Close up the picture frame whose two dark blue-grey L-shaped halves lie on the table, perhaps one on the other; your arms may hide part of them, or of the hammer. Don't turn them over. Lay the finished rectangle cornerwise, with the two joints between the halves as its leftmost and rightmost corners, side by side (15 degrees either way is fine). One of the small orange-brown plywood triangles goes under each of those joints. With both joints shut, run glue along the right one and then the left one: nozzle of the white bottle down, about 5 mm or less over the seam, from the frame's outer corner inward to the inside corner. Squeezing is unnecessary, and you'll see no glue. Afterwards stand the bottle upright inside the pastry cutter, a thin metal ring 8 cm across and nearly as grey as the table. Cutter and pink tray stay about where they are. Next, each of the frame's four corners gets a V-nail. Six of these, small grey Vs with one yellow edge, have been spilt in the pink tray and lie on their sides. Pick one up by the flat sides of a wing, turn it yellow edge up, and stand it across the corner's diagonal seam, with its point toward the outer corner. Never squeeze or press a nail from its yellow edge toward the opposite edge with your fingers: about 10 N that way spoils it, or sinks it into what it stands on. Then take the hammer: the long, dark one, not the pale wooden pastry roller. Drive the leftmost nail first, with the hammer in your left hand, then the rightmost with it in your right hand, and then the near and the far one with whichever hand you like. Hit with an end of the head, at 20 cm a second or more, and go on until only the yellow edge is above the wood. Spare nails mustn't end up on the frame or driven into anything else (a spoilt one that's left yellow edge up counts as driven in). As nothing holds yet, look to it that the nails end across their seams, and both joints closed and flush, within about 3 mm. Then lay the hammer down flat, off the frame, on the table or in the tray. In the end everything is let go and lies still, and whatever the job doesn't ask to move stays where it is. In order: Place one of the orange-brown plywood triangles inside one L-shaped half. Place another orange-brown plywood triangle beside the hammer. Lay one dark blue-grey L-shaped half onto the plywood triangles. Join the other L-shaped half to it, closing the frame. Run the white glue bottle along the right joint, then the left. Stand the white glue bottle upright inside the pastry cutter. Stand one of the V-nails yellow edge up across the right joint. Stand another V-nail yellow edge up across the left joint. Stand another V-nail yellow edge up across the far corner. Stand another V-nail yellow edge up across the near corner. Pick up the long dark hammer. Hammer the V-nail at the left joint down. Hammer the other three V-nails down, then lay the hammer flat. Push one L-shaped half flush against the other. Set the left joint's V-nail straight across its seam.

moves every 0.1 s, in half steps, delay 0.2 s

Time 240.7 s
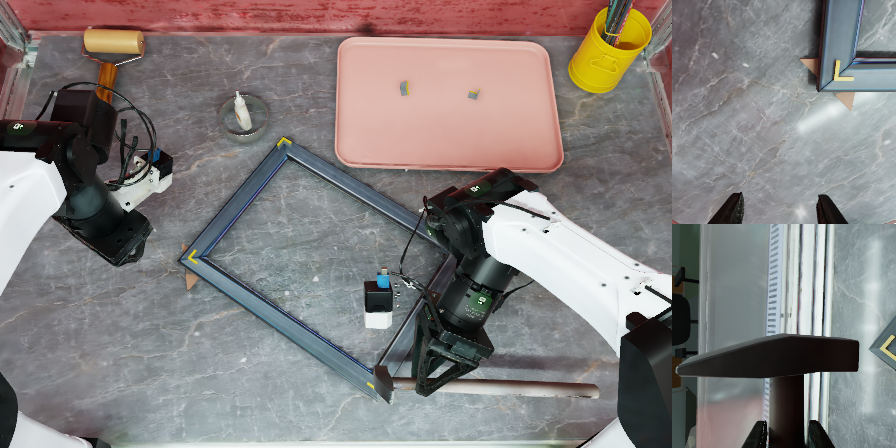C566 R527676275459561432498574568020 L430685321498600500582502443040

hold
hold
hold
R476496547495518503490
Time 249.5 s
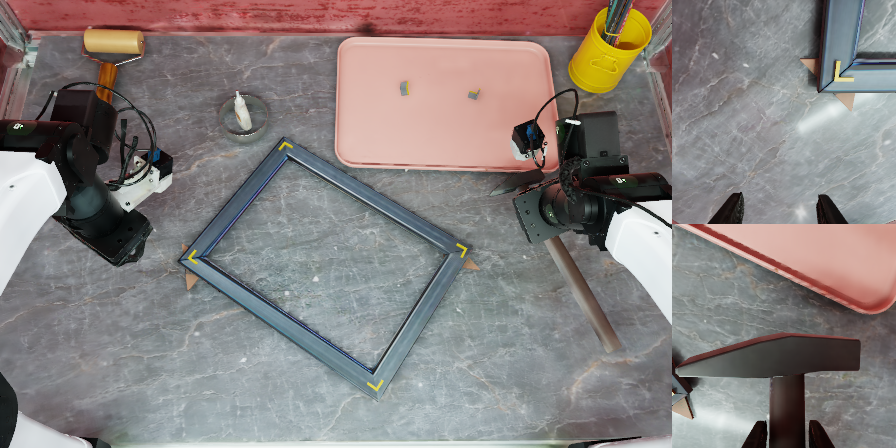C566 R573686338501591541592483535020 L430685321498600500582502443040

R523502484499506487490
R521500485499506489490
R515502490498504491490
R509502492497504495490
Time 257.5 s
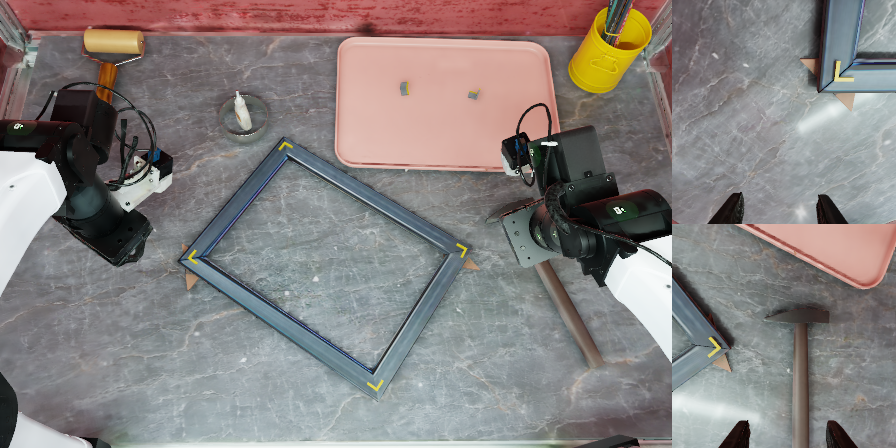C566 R566674326508591542592477533039 L430685321498600500582502443040

hold
hold
hold
hold
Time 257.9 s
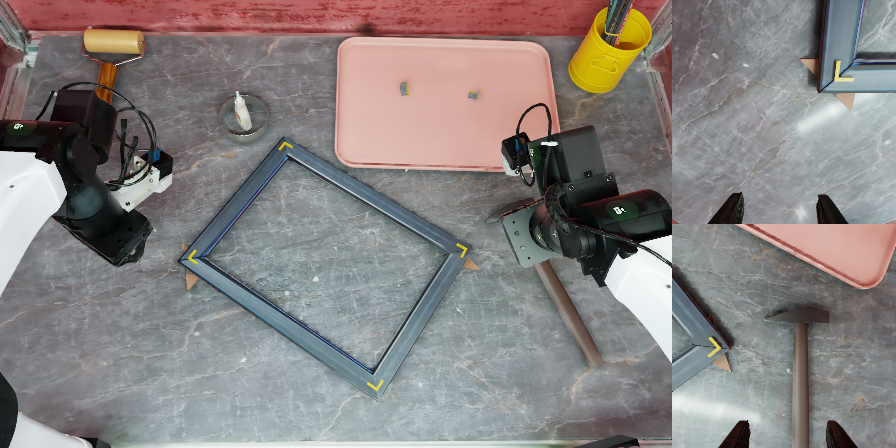C566 R566674326508591542592477533039 L430685321498600500582502443040

done
